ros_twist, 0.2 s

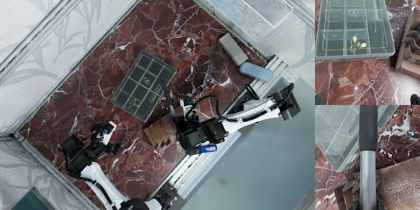R 214 -43 138, 62 15 -77, -49 -70 -52, 17. L 378 175 165, 3 -74 -67, -99 -11 8, 95. Camera 265 17 1157, 5 -5 -100, -74 -67 0

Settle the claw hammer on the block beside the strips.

right_twist: {linear: {x: -0.024, y: -0.016, z: -0.006}, angular: {x: -0.24, y: 0.20, z: -0.16}}
right_gripper: {position: 0.000}
left_twist: {linear: {x: 0.000, y: 0.000, z: 0.000}, angular: {x: 0.00, y: 0.00, z: 0.00}}
left_gripper: {position: 0.095}
